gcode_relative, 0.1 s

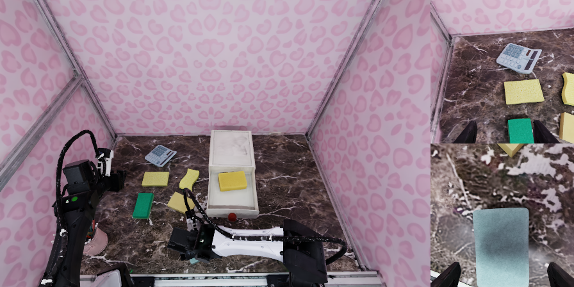R 135 55 74, 31 18 -93, 34 -94 -6, 85. L 342 351 239, 81 -7 -59, -9 -100 0, 54. Camera -78 -12 896, 65 -1 -76, -1 -100 0

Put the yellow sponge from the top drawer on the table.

T1 G91 G1 X0.1 Y-0.5 Z-0.2 A0.0 B0.0 C0.0 S85.4
T2 G91 G1 X0.0 Y0.0 Z0.0 A0.0 B0.0 C0.0 S55.3
